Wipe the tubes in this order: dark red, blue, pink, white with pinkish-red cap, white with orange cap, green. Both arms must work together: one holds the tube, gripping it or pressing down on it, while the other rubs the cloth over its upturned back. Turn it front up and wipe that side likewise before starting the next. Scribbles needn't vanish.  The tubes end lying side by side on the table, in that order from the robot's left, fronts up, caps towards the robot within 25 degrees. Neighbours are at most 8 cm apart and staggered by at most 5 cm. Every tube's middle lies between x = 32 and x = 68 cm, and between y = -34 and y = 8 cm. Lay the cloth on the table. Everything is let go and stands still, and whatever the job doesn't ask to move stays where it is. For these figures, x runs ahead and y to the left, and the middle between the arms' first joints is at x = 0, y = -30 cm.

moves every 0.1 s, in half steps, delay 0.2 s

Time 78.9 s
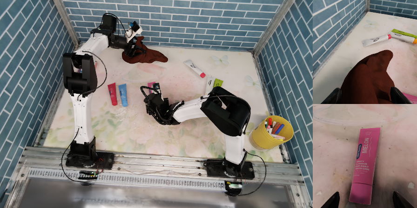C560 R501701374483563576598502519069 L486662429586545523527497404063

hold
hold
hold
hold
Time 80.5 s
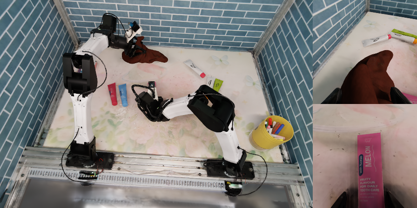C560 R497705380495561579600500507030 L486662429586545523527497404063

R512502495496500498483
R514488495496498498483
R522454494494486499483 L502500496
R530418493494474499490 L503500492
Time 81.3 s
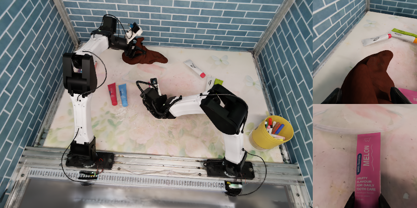C560 R502693379485564576598498521027 L486667425586546522527494404063

R503484490496474498490 L560462376516498497490
R501496488496484500490 L553484395518496496490
R499490492498490504490 L531520439514494497490
R500484496501494506490 L518544470510494499490
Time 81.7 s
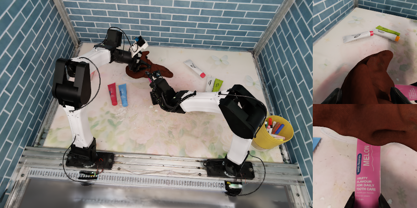C560 R503689379477565572594497533027 L495666402587545519524494403063

R500482498503496506490 L502530502510492499490
R500480500503496508490 L499516512510494501490
R498474504505498510490 L493512531508494501490
R499474506505500510490 L484518548
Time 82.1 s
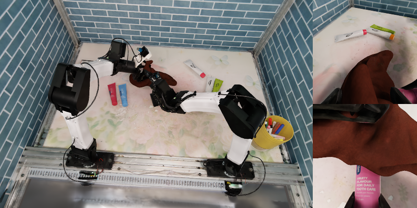C560 R503690378476567570594497535027 L497671399587544522526497403063

R497478506507500507490 L477522560
R493480507506500505490 L471522565
R493484507506500505490 L479512532
R495488506 L492504501
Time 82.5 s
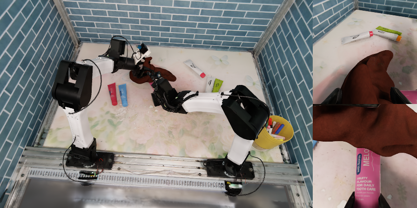C560 R504688378474566570593499536027 L495672408587542524528498404063

R496492504 L507498461497502506490
R496492504 L517494438497502506490
R498494502 L518496428496500504490
R498492504 L522498426496500504490
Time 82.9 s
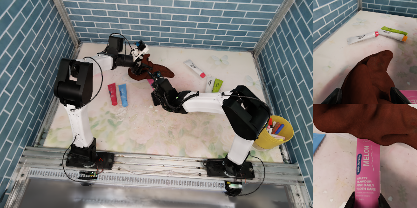C560 R503688378473566570593500536027 L494671409587542526529499404063

R500494504 L513510461494500503490
R501494506 L501522492492500503490
R500494504 L486530527492498505490
R500496504 L478536552492500505490
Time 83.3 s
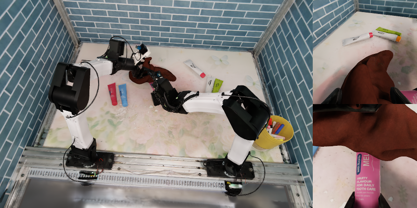C560 R503687378473565571593500536027 L496669403587542526527501404063

R498496502 L466526575492498505490
L453512586493498507490
L453480582493498507490
R502506496 L460454574495502506490
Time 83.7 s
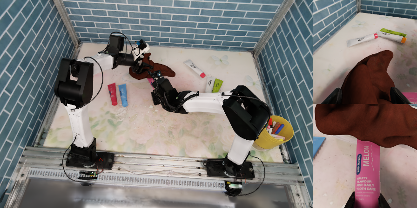C560 R503686379473563573594500535027 L493670415587541525528500404063

R503516494494500495490 L470446551492504503490
R505522492491500493490 L479452536490506503490
R505522494491500493490 L487486507484506501490
R505520494494500495490 L493512491482506502490
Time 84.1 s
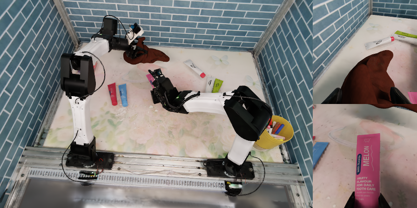C560 R503684380472561574594501535027 L487658430586541529530505405062

R502516496496500496490 L498528478482504502490
R500512498 L500522482486504501490
R500512498 L501514486492504501490
R500510500 L501510488494504501490
